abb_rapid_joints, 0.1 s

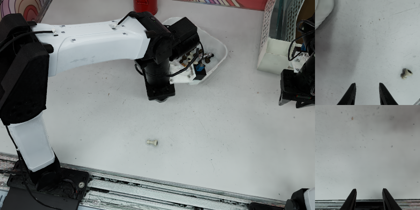R joints 7 91 72 -72 0 7, 271 -271 127, -1 -1 -100, -1 -100 1, 39. L joints -45 103 79 -59 -2 27, 257 58 102, 10 -6 -99, -94 -34 -8, 37. Camera -121 3 717, 48 8 -87, 17 -98 1
T_ROB_R: MoveAbsJ [6.8,90.8,71.9,-71.6,-0.1,6.7], vmax, fine, tool0;
T_ROB_R: g_MoveTo 38.8;
T_ROB_L: MoveAbsJ [-44.7,102.5,78.8,-59.1,-1.7,26.6], vmax, fine, tool0;
T_ROB_L: g_MoveTo 37.1;

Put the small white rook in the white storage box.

T_ROB_R: g_MoveTo 39.6;
T_ROB_L: MoveAbsJ [-49.4,99.7,72.6,-57.8,-2.0,30.4], vmax, fine, tool0;
T_ROB_L: g_MoveTo 38.4;
